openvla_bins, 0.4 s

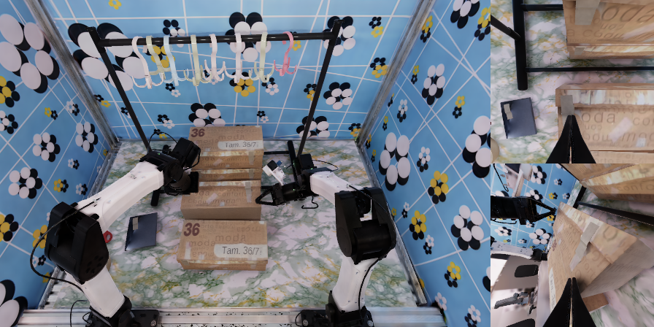R 48 122 861, -91 29 28, 34 16 93, 0. L -194 84 872, 0 30 95, 100 -2 1, 0. Camera 879, -1 -64 -77

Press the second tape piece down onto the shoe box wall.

128 128 128 128 128 128 0 127 136 136 128 128 128 0
